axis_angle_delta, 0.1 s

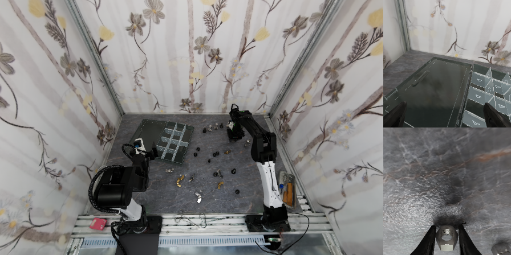R 493 -226 18, 0 -1 -100, 5 -100 1, 26. L 377 323 132, 98 10 -16, 12 -98 12, 93. Camera -125 80 907, 63 -2 -77, -1 -100 2

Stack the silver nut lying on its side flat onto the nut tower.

right position: 0.2 0.0 3.3; rotation: 0.05 -1.00 0.00 2.6; gripper: 0.0
left position: 0.0 0.0 0.0
